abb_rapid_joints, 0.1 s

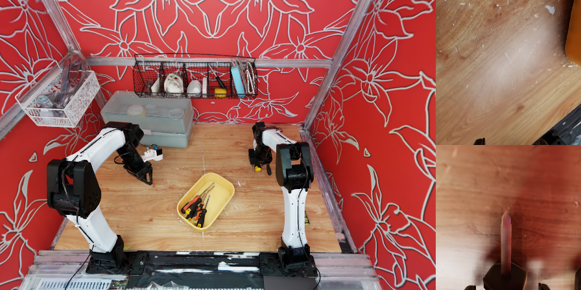R joints 10 128 98 -54 0 7, 445 -249 20, 11 -1 -99, 2 -100 1, 42. L joints -5 101 84 -83 17 32, 272 234 135, -21 -27 -94, -55 -76 34, 35. Camera -158 -47 850, 66 0 -75, 1 -100 1
T_ROB_R: MoveAbsJ [9.5,128.1,97.9,-54.1,0.4,6.8], vmax, fine, tool0;
T_ROB_R: g_MoveTo 42.2;
T_ROB_L: MoveAbsJ [-4.8,101.1,83.7,-83.1,17.1,32.3], vmax, fine, tool0;
T_ROB_L: g_MoveTo 35.0;

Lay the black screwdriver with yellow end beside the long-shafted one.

T_ROB_R: MoveAbsJ [9.9,125.5,104.4,-63.0,0.4,7.8], vmax, fine, tool0;
T_ROB_R: g_MoveTo 42.3;
